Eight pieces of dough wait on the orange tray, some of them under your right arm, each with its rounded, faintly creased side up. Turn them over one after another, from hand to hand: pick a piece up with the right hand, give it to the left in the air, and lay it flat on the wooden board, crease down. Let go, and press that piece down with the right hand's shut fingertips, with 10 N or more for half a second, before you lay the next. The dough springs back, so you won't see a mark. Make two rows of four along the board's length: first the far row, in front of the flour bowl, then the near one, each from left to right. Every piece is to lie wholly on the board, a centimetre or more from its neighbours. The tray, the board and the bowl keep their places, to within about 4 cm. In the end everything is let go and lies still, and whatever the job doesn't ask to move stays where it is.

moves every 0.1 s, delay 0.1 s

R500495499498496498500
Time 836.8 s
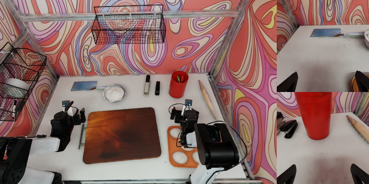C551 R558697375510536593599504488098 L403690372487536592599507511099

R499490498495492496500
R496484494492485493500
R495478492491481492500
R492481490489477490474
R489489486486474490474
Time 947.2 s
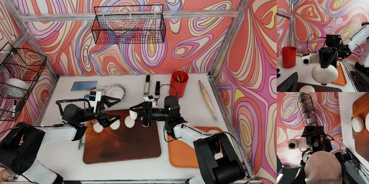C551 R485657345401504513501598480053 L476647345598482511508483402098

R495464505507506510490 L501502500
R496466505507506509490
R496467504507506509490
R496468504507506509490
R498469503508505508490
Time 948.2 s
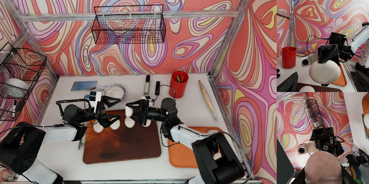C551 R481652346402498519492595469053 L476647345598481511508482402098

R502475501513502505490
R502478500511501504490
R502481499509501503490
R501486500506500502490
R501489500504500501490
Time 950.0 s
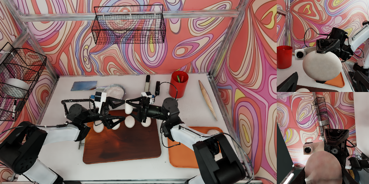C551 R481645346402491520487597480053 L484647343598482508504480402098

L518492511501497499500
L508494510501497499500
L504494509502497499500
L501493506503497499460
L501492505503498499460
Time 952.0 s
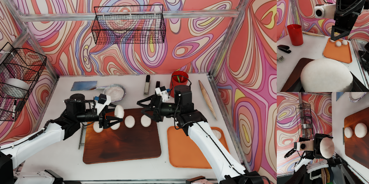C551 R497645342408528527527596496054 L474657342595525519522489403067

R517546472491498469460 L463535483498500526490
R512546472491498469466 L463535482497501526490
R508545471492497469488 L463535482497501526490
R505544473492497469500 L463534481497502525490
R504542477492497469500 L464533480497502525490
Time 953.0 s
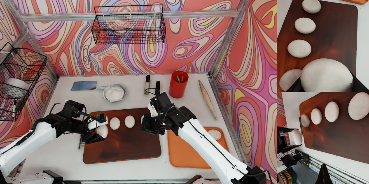C551 R497667327447583518584554500000 L448686331557581513524499403067

R506532492493500478500 L482526489496503515490
R506529492493500479500 L486525490496503514490
R503528491493499480500 L488526489495503513490
R503526492492499482500 L490524488495502511490
R506524492492500484500 L491521489495501508490
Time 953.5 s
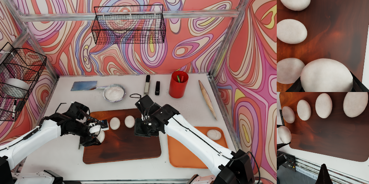C551 R495673326464592515593536505000 L443694331541591510521502402067

R507521493493500486500 L493519489496501506490
R507520492493500488500 L494519489495501504490
R506519491493500488500 L496517490496501503490
R506519491493500489500 L497516491496501502490
R505519492493500489500 L499515492497501502490
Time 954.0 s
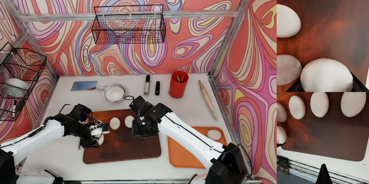C551 R494675326470594515596529506000 L441698330534593508519502402067

R506519492493500489500 L499515492496500502490
R506517492493501490500 L499512492497500501490
R507516491493501491500 L499509492497500500490
R508515491493501492500 L499507491497500499490
R508515491494501493500 L499506491496500499490
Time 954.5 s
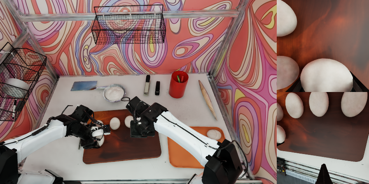C551 R493676326474596514597525507000 L441701330532594508519502402067

R507515491494501493500 L499506491496500499490
R507515491493501493500 L499506491496500499490
R507514492494501494500 L500505492496499499490
R506509494496501496500 L501502494497499498490
R504504496498501498500 L502500496
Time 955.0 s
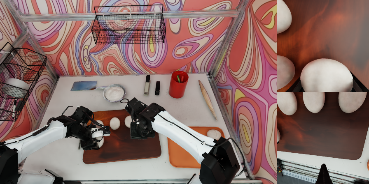C551 R495679325479597510598520506000 L440702328531595506518501402067

R503503497 L502500497
R502502498 L501499498
R501502499 L501499500
R501502499
hold
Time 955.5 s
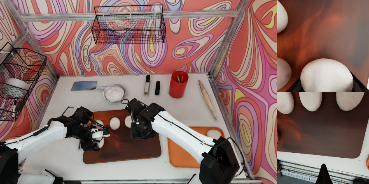C551 R495679324480598509598519505000 L441703327533594505518498402067

hold
hold
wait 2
L496504500
L491508500
L492509499
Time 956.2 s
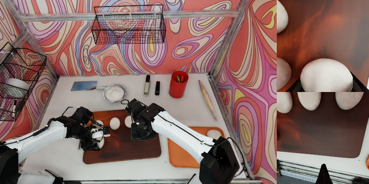C551 R496680324481598508598519505000 L441703327533594505519498402067

L494507501
L499503502502502500490
L499502502
L499500502502502500533
L499499502502502500533
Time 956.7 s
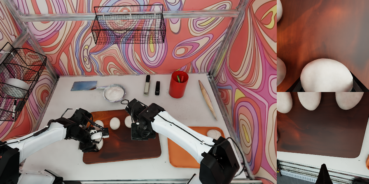C551 R496680324481598508598519505000 L439705326533594504520497402069

R491501501 L497488502502502500528
R483502502 L495478500
R471504503 L494468498501499499500
R462504506 L493463496501498497500
R456502509 L490463488500494491500
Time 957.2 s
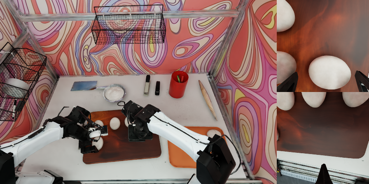C551 R491682323482598507598518506000 L439699328535593509519502402098

R455500509502502501500 L488464483500491486500
R456500509502503501500 L488465478501489482500
R456501508502503501500 L489469474500489480500
R457502507501503501500 L490473471498489479500
R457502507501503501500 L491473472497489478500
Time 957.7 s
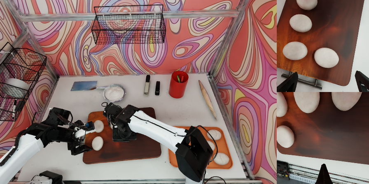C551 R474684324481598507598518507000 L434683324551583523533506406098

R458503507501503500500 L493473472497490477500
R460504505 L494473471497490477500
R461506504 L495473470498491476500
R463508503500502498500 L496472470498492476500
R464512503499502498500 L499475472499495478500
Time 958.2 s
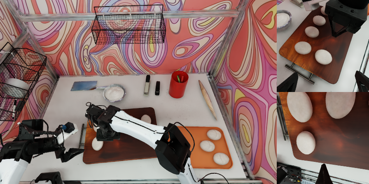C551 R455685326479597509598521507000 L428670317565564541553501415098

R466515503499502497500 L503476475499497480500
R473520503499502497500 L507480480500502486500
R479524503499502497500 L509484485501504491500
R489524502499502497500 L509490489501505494500
R492521504 L507493493500503496500
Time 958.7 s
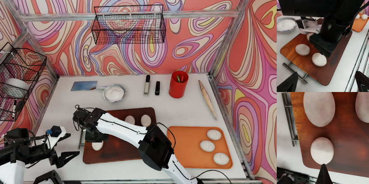C551 R443692326480598508598519506000 L427665312572551547558492419098

R494518504 L505494495499502497500
R494517504 L503495496499502498500
R496516502 L502496497
R498518501 L501497498
R499519501
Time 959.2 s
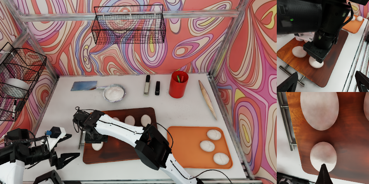C551 R442695327480598508598520505000 L428663310574550545556491417098

R499520501
R499517501
R499516501
R499517501
R500519500
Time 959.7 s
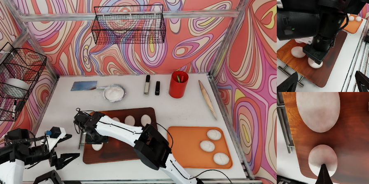C551 R441698327479597509598520505000 L428663310575549544555490417098

R500518500
R500517500
R500517500
R500517500
R500517500
R500517500
R500517500
R500517500
R500518500
R500518500
R500517500
R500517500
R500517500
R500518500
R500518500
R500502500
R500486500
R511480499500504497500
R521478499500507497500
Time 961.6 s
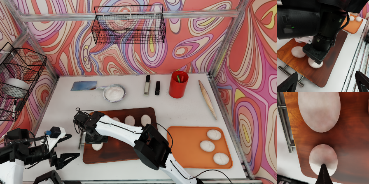C551 R441696328479597509598521505000 L428663310575549544555490417098

R537484497499512495540
R545480498500515496540
R548478500501518497540
R547480503502520498532
R546485503502520498524
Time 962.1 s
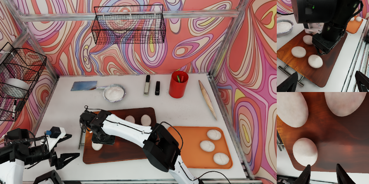C551 R454693325486599509598515491055 L428663310575549544555490417098

R546489503501520498508
R545491503501520498500
R544490504502520499500
R543490503502520499500
R544491503502520498500
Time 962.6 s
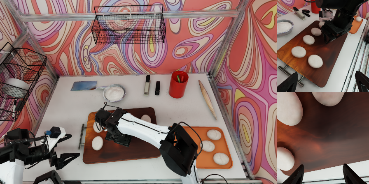C551 R473691325493599511594510468071 L428663310575549544555490417098

R544492503502520498500
R545493502502519498500
R546494501502519497500
R545494501502519497500
R546495501502519497500
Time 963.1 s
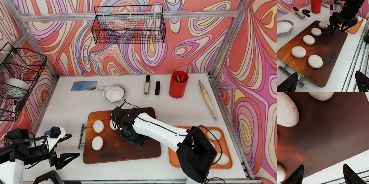C551 R489690326498599512585508447071 L428663310575549544555491417098

R547497500501519496500
R549497499501519496500
R548497498500519495500
R549498496500519495500
R549498495499519495500
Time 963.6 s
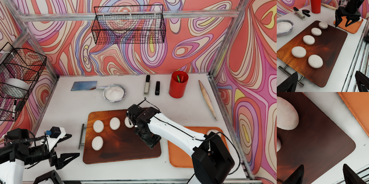C551 R508689327503599513568507427071 L428663310575549544555491417098

R551499494499518495500
R550499494499518494500
R550499494499518494500
R549500493498517494500
R550500493498517494500
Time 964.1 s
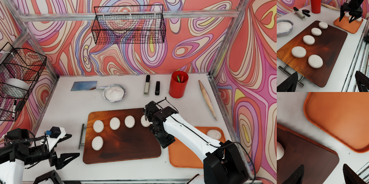C551 R526690327509599511548506413071 L428663310575549544555491417098

R550501492498517494500
R549501492498517494500
R548501491497516494500
R548501491497516494500
R548502491497515494500
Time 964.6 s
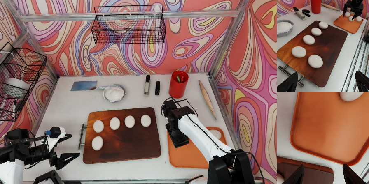C551 R542691328515599508527504404071 L428663310575549544555491417098

R547503490497515495500
R546503491497514495500
R545503493498514495500
R545504495498514495500
R531503496498508496500
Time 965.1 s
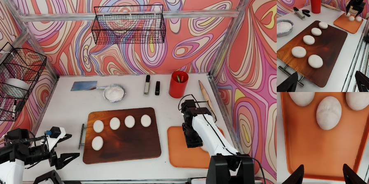C551 R560693326519598502503501400071 L428663310575549544555491417098

R528505496497507496500
R525507496497506496500
R527508495496508496500
R521506495496506497500
R517506497497503497500
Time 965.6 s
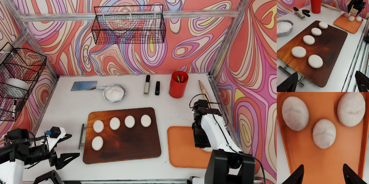C551 R571695326522598499489502401071 L428663310575549544555491417098

R515506497497502497500
R515507497497502497500
R514508496497502498500
R512508496497502498500
R512507496497502498500
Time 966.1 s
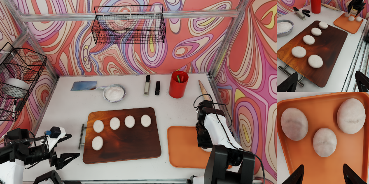C551 R576697326523597498485502401071 L428663310575549544555491417098

R511507496497502498500
R510506495496502498500
R508505495496501498500
R506504495496500498500
R504502495497500499500
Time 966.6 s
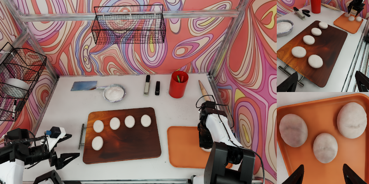C551 R578698326523597498482502402071 L428663310575549544555491417098

R504502495497500499500
R504502495496500499500
R503502495496500499500
R502502495497499499500
R502500496
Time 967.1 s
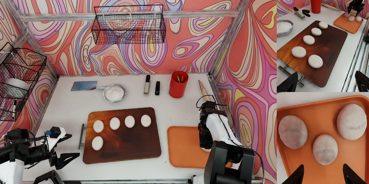C551 R579699326524597497482501402071 L428663310575549544555491417098

R501500496
R500500497
R499500498
R499500498
hold
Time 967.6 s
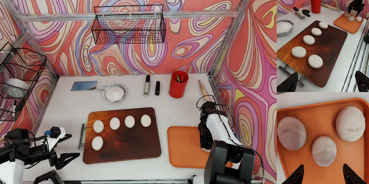C551 R579699325525597495482500402071 L428663310575549544555491417098

hold
hold
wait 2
R506511499500502500500
R512522497500504500500
R514531498501505500500
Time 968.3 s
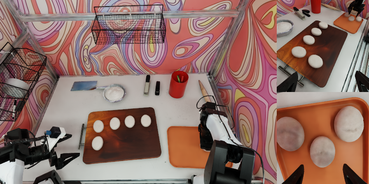C551 R580701323524597493481498402071 L428663310575549544555491417098

R513533503502505499500
R509525508503503499500
R506520505
R505511505
R504506505
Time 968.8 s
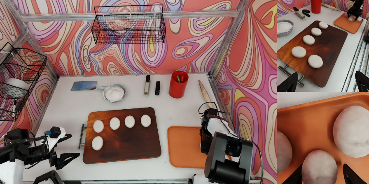C551 R583710322524597492477497403071 L428663310575549544555491417098

R503504506
R502503505
R502503504502500500491
R502503504501500500491
R501503503501500500460
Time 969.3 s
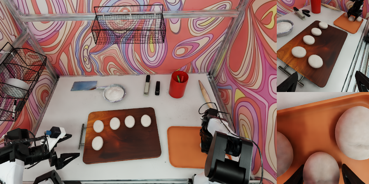C551 R584711323524597493476499403065 L428663310575549544555491417098

R500503502501500500460
R497492502502499501460
R494482503503499502460
R485471506508496505460
R477461509514494509490
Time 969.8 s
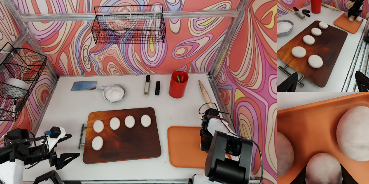C551 R583710323523597493476499403053 L428663310575549544555491417098

R469456514519491511490
R462457517521489513490
R470470513515491511490
R468473513515490512490
R465473514516489513490
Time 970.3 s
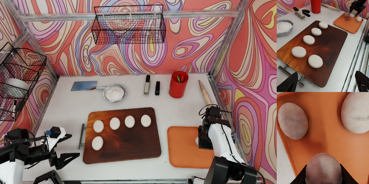C551 R574698326511598514485516402053 L428663310575549544555491417098

R458469517520487514490 L506498504500501497500
R455467517522486515490 L512496508501502495500
R453470516522485515490 L520494513502504492500
R452472514521485516490 L525494519502504489500
R452472516522484515490 L526493525502503486500
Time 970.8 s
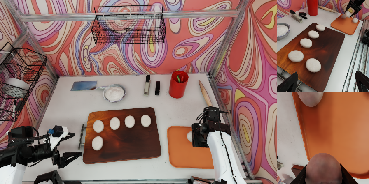C551 R561690329494594533495533406053 L432662311579546541550489414098

R452469519523485515490 L526490529502502485500
R452468521524484515490 L527487531504502485500
R452467522524485516490 L528484530505503485500
R453466522525485516490 L529485531506503485500
R452463522525485516490 L528485530506503486500
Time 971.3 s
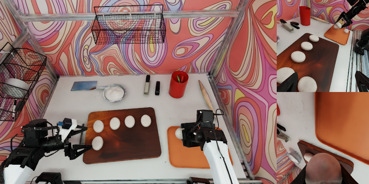C551 R543683333471582549505552415053 L444661320589531532539480410098

R451461522525484517490 L529483529508503486500
R451459522526483517490 L529481528509504485500
R451458522526483517490 L529480527510504484500
R451456520526483517490 L529479525511504484500
R451453520526482518490 L529475522512505484500
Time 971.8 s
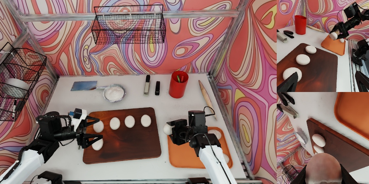C551 R529678336451567555510567427053 L455661329595519526531474409098

R451451520526482518490 L529473520513505483500
R450452519526481518490 L528470519513505483500
R450451517525481519490 L528469518513505482500
R450449515526480519490 L528464517513506482500
R451447514526480520490 L528458517515506481500
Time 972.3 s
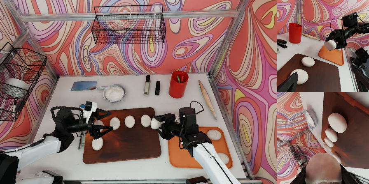C551 R512672341431547554510581442053 L466661338598505519520471406098

R451444512526479520490 L524457513514505482500
R452443509526479520490 L520460509513505483500
R453441507526479520490 L514465504511503486500
R457438505526480520490 L510471501509503489500
R466439503524483518490 L506477498507502492500
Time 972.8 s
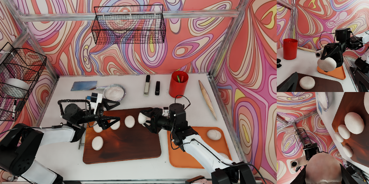C551 R496666346414527544505589455053 L474652345599488512509477403098

R472437502524485517490 L504483498505501494500
R476438500523486516490 L503489497504500496500
R477443498521487514490 L503492497503500497500
R480448496519488513490 L503493497503500497500
R483452495518489511490 L502493498503500498500
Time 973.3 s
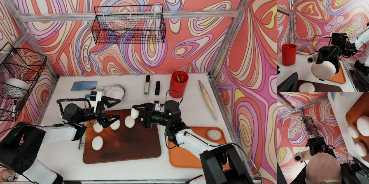C551 R488659348407510535497594465053 L475649345598484510507480402098

R486455494517490511490 L502494499502499498500
R487457494516490510490 L501496501
R487458494516490510490 L500498501
R488458494516490510490
R489460493515491509490
